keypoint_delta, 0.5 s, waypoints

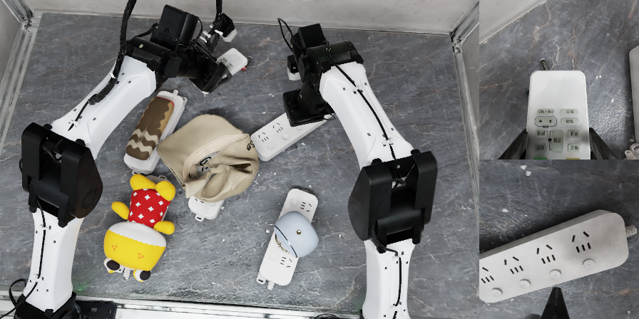R 143 767 380, -2 100 8, 97 0 25, 0. L -47 741 490, 51 77 38, 66 -7 -75, 54. Camera 841, 0 94 34, 100 0 0

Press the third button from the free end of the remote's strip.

R499534504505500484505500483 L500500500496501504504500496
